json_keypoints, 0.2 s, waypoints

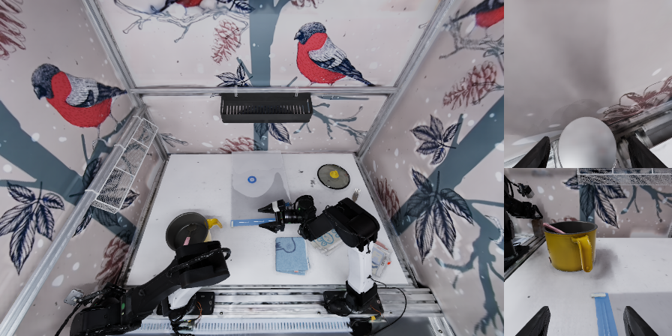R 284 23 114, -3 100 -1, 100 3 -2, 62. L 0 574 111, 33 81 -48, 93 -36 2, 70. Camera -98 64 897, 64 0 -77, -1 -100 0
{"right": {"points": [287.4, -96.6, 115.2, 243.1, 22.2, 114.5, 324.7, 24.5, 112.8]}, "left": {"points": [-39.3, 477.2, 168.7, 42.1, 558.1, 111.8, -41.8, 590.9, 109.6]}}

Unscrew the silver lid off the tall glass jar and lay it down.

{"right": {"points": [285.7, -96.6, 115.9, 242.9, 22.8, 115.2, 324.9, 24.0, 113.7]}, "left": {"points": [-40.0, 479.9, 169.6, 39.0, 563.8, 113.6, -45.2, 594.6, 112.9]}}
